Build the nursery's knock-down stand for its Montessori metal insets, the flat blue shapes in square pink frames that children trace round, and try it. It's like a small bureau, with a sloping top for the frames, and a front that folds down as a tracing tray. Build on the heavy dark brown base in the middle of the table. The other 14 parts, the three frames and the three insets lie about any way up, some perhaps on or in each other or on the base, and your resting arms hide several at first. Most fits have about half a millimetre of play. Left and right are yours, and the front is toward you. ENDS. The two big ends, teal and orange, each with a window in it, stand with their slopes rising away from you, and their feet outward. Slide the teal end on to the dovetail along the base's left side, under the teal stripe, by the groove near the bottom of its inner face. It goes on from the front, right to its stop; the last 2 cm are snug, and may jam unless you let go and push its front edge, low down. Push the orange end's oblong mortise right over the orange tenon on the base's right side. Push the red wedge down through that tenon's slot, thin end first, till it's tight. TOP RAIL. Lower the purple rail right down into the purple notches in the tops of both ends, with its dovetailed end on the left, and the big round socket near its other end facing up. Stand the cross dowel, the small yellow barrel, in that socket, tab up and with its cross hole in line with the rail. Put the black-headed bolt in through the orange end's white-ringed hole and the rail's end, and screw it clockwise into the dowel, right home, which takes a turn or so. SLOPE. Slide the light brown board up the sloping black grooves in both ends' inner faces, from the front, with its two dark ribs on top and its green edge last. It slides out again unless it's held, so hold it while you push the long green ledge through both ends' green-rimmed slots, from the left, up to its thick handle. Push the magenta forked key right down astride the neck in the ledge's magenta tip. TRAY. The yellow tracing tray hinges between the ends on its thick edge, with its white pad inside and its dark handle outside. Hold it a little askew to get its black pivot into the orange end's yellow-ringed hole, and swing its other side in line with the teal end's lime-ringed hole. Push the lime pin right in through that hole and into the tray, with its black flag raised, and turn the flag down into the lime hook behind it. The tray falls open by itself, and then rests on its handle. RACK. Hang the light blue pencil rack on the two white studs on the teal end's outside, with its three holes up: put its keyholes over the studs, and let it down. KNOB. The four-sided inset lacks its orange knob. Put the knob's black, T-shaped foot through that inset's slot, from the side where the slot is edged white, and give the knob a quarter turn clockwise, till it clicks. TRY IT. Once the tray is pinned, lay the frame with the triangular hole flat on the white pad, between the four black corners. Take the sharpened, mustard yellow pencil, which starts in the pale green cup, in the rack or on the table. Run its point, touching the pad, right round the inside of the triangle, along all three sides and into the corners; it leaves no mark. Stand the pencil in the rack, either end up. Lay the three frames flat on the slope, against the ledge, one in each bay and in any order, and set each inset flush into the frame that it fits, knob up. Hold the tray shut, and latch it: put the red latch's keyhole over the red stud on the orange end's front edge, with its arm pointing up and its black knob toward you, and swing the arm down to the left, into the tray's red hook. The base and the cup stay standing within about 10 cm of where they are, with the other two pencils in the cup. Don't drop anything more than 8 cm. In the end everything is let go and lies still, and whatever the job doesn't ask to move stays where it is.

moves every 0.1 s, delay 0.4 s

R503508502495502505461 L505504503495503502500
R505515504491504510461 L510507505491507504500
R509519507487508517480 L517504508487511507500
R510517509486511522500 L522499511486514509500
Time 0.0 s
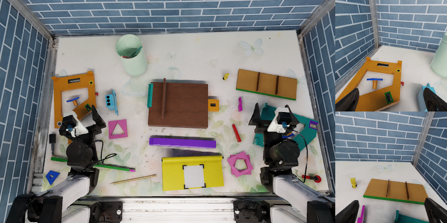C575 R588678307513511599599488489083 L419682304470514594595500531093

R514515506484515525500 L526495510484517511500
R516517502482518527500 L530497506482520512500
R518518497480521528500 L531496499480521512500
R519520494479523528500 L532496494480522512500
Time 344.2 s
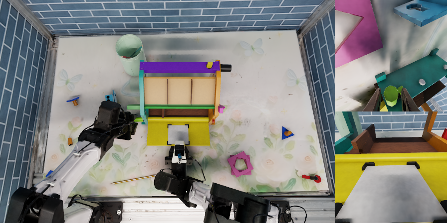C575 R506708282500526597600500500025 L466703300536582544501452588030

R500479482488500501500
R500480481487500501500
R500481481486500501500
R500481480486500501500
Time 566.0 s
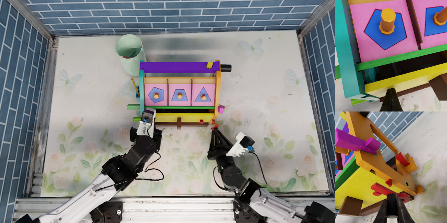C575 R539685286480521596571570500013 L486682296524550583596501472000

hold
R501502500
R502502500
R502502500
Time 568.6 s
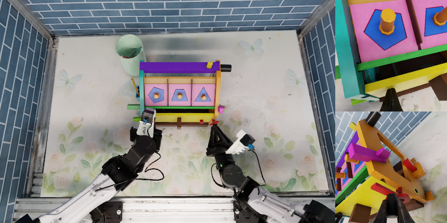C575 R539682288482517597570571501013 L486681296524550583596501472000

hold
hold
hold
hold
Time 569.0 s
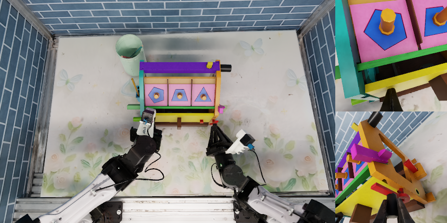C575 R538682288481516597570571502013 L486681296524550583596501472000

R501501502
R503501503
R502501503
hold
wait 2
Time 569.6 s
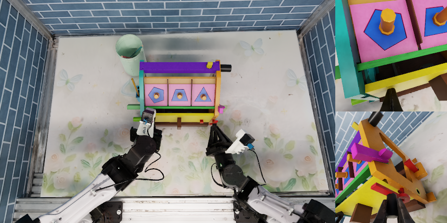C575 R539682289481517597570571502013 L486681296524550583596501472000

hold
hold
R501499501
R501499502
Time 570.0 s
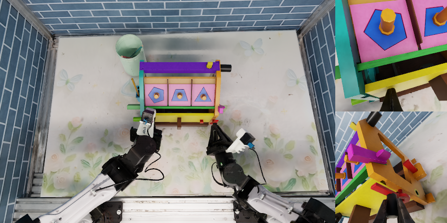C575 R539682289481517597570571502013 L486681296524550583596501472000

R501499503
R500499504
R500500505
R500500506
R500499506
R500499506
R500499506
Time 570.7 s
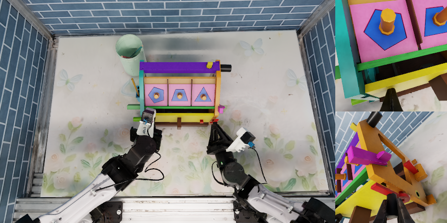C575 R539682291480517597570571502013 L486681296524550583596501472000

R500499506
R500499504
R500500500
hold
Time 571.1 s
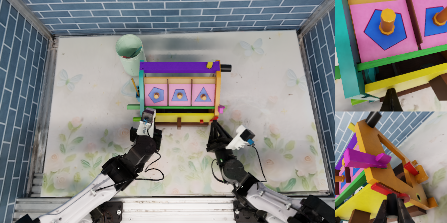C575 R539682292481517597570571502013 L486681296524550583596501472000

R500500499
R500500498
R500500497
R501499498
R501502498499501489490
R501505499498503477490
R500504499499503469490
R500504499499503465490
R500504499499502464490
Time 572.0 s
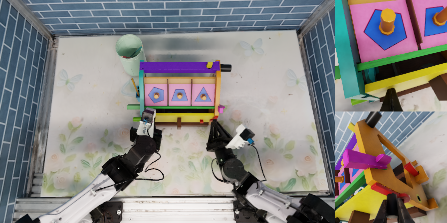C575 R539682292481517597571570502013 L486681296524550583596501472000

R500504499499502464490
R500504499499502464490
R500504499499502464490
R500504499499503464490
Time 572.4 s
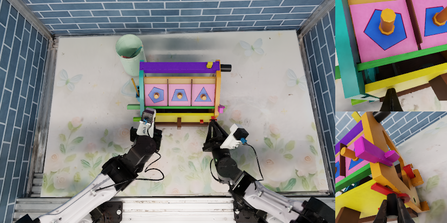C575 R537683293487522597588547501013 L486681296524550583596501472000

R500503499500503464490
R500503499500503464490
R500503499500502465490
R501503499500502465490
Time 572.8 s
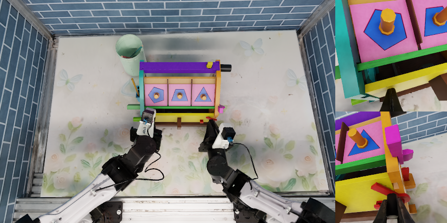C575 R535685293496525597599511501013 L486681296524550583596501472000

R501503499500502465490
R501503499500502465490
R501503499500502465490
R501502499501502466490
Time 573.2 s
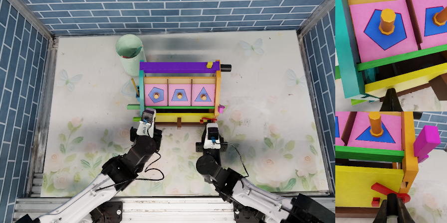C575 R534687293504526597598482501013 L486681296524550583596501472000

R501502499501502466490
R501504499500501468490
R501505499500501470490
R501503499500501480490
